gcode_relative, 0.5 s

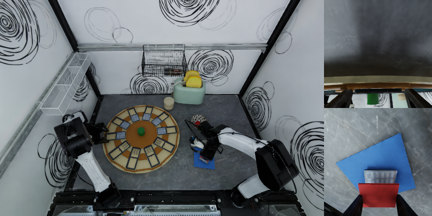R 217 -188 56, -1 -1 -100, 84 -54 -1, 50. L 349 421 39, 13 -51 -85, 97 22 2, 74. Camera -123 66 885, 64 0 -77, 0 -100 0

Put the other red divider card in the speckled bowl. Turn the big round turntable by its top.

T1 G91 G1 X0.0 Y-0.2 Z0.4 A0.0 B0.0 C0.0 S46.0
T2 G91 G1 X6.9 Y-12.1 Z25.5 A0.3 B-0.2 C-1.7 S74.6
